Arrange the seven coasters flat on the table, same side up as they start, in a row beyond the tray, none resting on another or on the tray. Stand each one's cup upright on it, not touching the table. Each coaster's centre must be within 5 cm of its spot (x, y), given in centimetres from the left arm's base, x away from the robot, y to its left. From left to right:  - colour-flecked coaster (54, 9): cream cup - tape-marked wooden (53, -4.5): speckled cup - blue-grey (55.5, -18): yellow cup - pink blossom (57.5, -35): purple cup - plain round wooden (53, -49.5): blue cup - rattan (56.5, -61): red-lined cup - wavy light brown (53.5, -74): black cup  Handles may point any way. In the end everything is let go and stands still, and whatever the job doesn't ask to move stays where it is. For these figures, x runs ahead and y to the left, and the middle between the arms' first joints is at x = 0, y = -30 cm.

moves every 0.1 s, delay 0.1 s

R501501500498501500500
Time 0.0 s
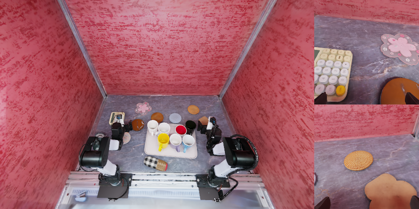C550 R591706385502525597600507496096 L436712387502537593600492501096

R502502500496503500500
R505505499491506499500
R509504499487510499500
R510507500484512499500
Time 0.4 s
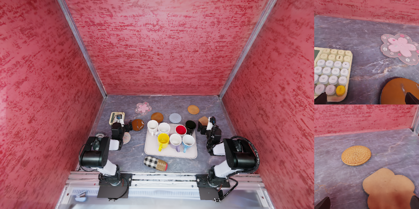C550 R592708384505531595600507493096 L436712387502537593600492501096

R512514499480514500500
R514525496477515501500
R514529493476515501500
R511522493482512501500
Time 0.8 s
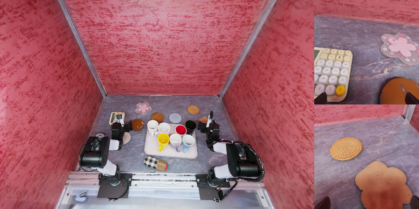C550 R595711385514546588598504482096 L436712387502537593600492501096

R509519493485510501500
R508517495488509501500
R506514497490508501500
R505511499491507501500
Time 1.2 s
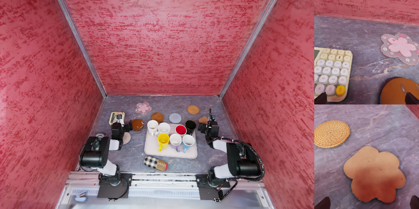C550 R598717383521558578596502473096 L436712387502537593600492501096

R504508500493506501500
R504507501494506501500
R504508500494506501500
R504505500495505501500
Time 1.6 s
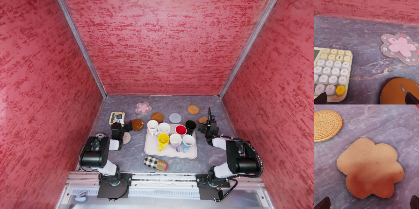C550 R599721383523565573595501468096 L436712387502537593600492501096

R502502501497504500500
R502499502499503500500
R502498503
R501497503
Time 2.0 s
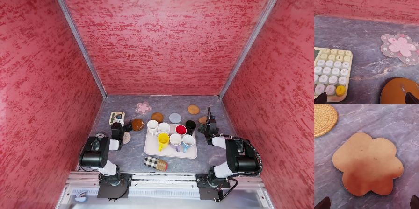C550 R599722382524567570594501466096 L436712387502537593600492501096

R501497504
R501497503
R501498502
hold
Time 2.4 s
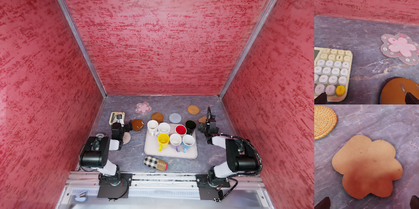C550 R599722383525567570594501465096 L436712387502537593600492501096

hold
hold
hold
R499506500
R498513500
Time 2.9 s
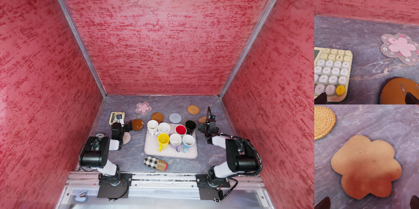C550 R600722383526567569593501464096 L436712387502537593600492501096

R498521500
R498525499
R499523496
R499517496
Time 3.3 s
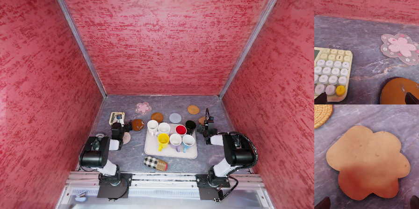C550 R599729383526569567594500465096 L436712387502537593600492501096

R500506498504500499500
R500503497
R500504495
R501504495
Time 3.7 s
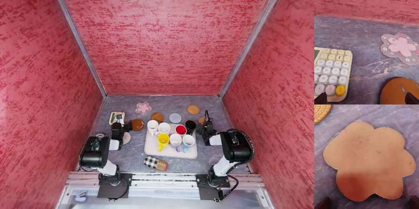C550 R599731383526567569593501464096 L436712387502537593600492501096

R501507500499499500500
R501510505497497501500
R506510516497496501500
R511511523495496501500
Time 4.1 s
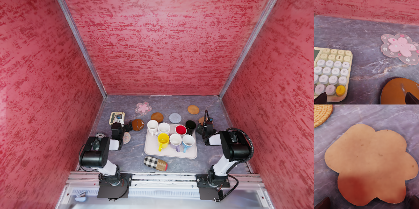C550 R599731385526566571594501465096 L436712387502537593600492501096

R518512527494496501500
R521512528494496501500
R514513516494496501500
R514513515493496501500
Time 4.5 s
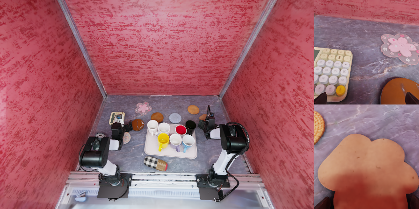C550 R605731397526565571593501464096 L436712387502537593600492501096

R516513517493496502500
R514513515493496502500
R518513516494497501500
R518513517494497501500
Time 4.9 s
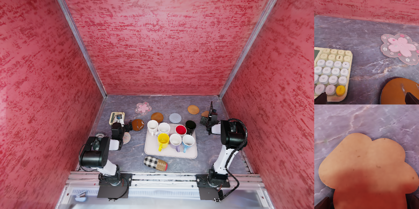C550 R611731405526566571593501464096 L436712387502537593600492501096

R516512516494497501500
R517510514495498501500
R515507512496498501500
R511505508497499501500
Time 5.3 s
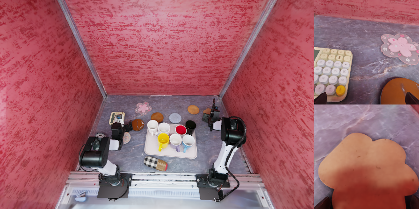C550 R617731412526566570593501464096 L436712387502537593600492501096

R507504503498499500500
R501499495
R498494492
R497480489
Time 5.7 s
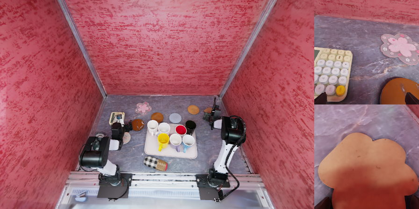C550 R619731414527566570593501463096 L436712387502537593600492501096

R497466486
R499461488
R500464491
R500481493
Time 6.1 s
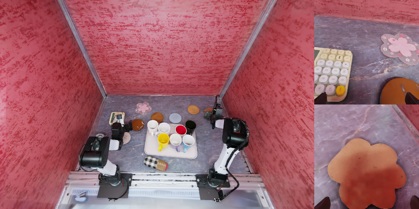C550 R618723412527566570593501463096 L436712387502537593600492501096

R500493494
R501494497
R501492499
R501490500
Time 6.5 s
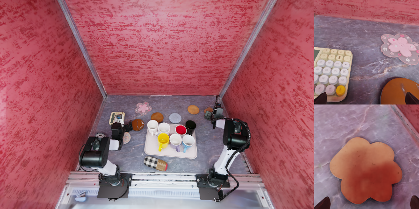C550 R618722410527568568593501463096 L436712387502537593600492501096

R501490501
R501489501
R501490502
R500492502
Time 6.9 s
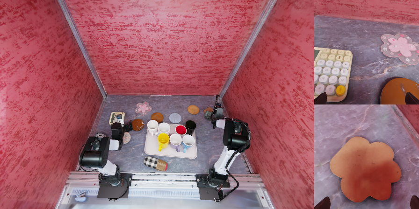C550 R618721410527568568593500464096 L436712387502537593600492501096

R499496502
hold
hold
hold
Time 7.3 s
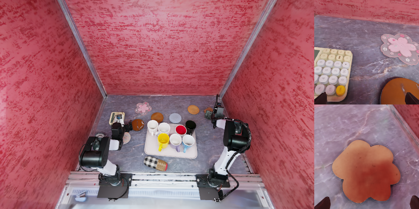C550 R618719410526567569593500464096 L436712387502537593600492501096

hold
R496495497499499501500
R492489494498497501500
R480476485495493502486
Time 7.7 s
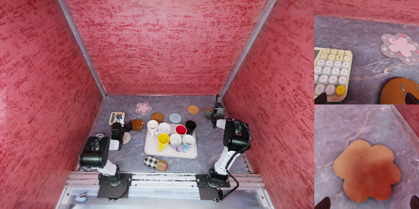C550 R617719410526568569594500465096 L436712387502537593600492501096

R469466478492490503486
R463469473490488503479
R458478472488486503486
R459492468484487503492
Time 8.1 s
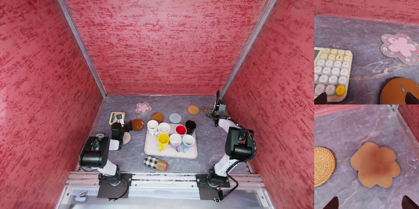C550 R610705405519569570596501473073 L436712387502537593600492501096

R472506474485491502500
R472505474486491502484
R470502472486490502485
R463495470486488502492
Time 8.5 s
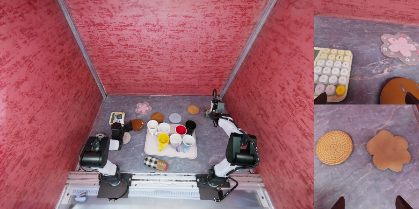C550 R601702398511577563598501483058 L436712387502537593600492501096

R472494478490490501500
R472497476489490501485
R470501472487490500485
R463500468486488500492
